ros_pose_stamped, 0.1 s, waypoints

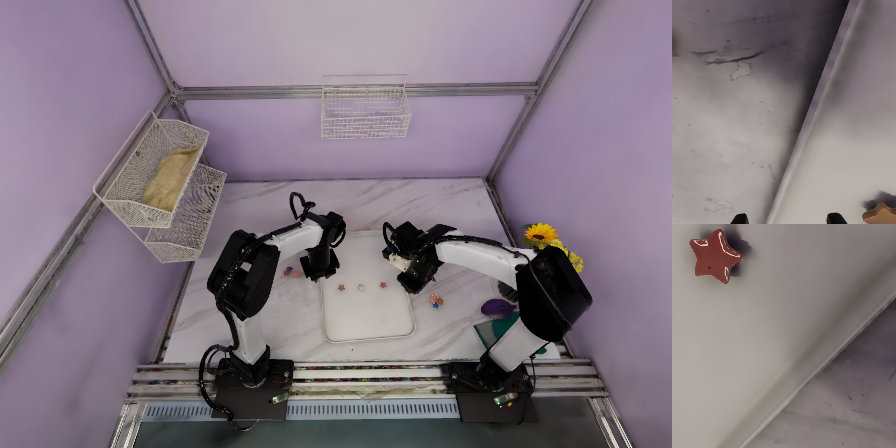R 228 -127 64, 1 1 -100, 70 -71 0, 20. L 264 143 53, -4 2 -100, 37 -93 -4, 30. Camera -154 78 861, 61 2 -79, 2 -100 -1
right_pose: {position: {x: 0.2280, y: -0.1272, z: 0.0643}, orientation: {x: -0.925, y: -0.380, z: -0.006, w: 0.003}}
right_gripper: {position: 0.0202}
left_pose: {position: {x: 0.2636, y: 0.1426, z: 0.0527}, orientation: {x: -0.982, y: -0.190, z: 0.019, w: 0.015}}
left_gripper: {position: 0.0296}

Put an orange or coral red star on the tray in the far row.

right_pose: {position: {x: 0.2380, y: -0.0871, z: 0.0634}, orientation: {x: -0.929, y: -0.370, z: 0.001, w: 0.000}}
right_gripper: {position: 0.0163}
left_pose: {position: {x: 0.2744, y: 0.1718, z: 0.0625}, orientation: {x: -0.995, y: -0.101, z: 0.004, w: 0.005}}
left_gripper: {position: 0.0293}
